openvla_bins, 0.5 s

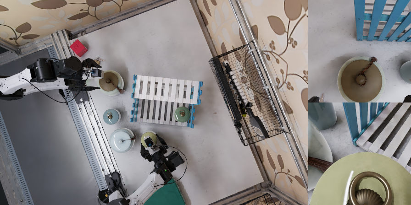R -20 193 1197, -38 -62 68, 87 -49 3, 81. L -255 -113 1075, 66 8 74, -6 100 -5, 90. Camera 1296, 0 -5 -100

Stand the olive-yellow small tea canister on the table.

125 128 141 128 129 129 112 128 128 128 128 128 128 255
